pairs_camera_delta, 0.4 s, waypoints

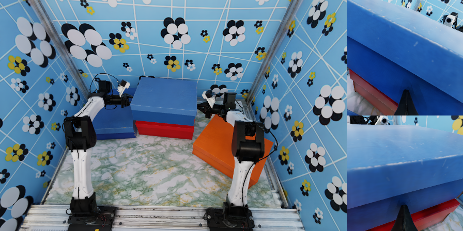R 135 -51 944, -89 -16 43, 42 -67 62, 0. L -217 -91 971, 94 -2 34, 31 42 -85, 0. Camera 873, -1 -64 -77

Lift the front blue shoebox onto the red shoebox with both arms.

R: position x=-24 y=+34 z=-11 rotation rx=-0.7 ry=-4.2 rz=-1.9 | L: position x=+38 y=+25 z=+2 rotation rx=+0.9 ry=+4.9 rz=+3.7 grip=+1
